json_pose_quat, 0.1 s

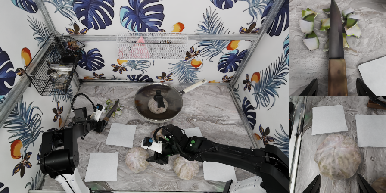R 195 33 122, 13 74 -66, 98 -17 0, 54. L 445 294 40, 62 -36 -69, -49 -87 1, 57. Camera -99 67 864, 66 -4 -75, -7 -100 -1
{"right": {"position": [0.195, 0.033, 0.122], "rotation": [0.268, -0.698, -0.584, -0.316], "gripper": 0.054}, "left": {"position": [0.445, 0.294, 0.040], "rotation": [0.106, 0.890, -0.232, 0.378], "gripper": 0.057}}

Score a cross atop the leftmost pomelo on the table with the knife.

{"right": {"rotation": [0.267, -0.699, -0.583, -0.317], "gripper": 0.053}, "left": {"position": [0.453, 0.288, 0.018], "rotation": [0.103, 0.889, -0.232, 0.382], "gripper": 0.056}}
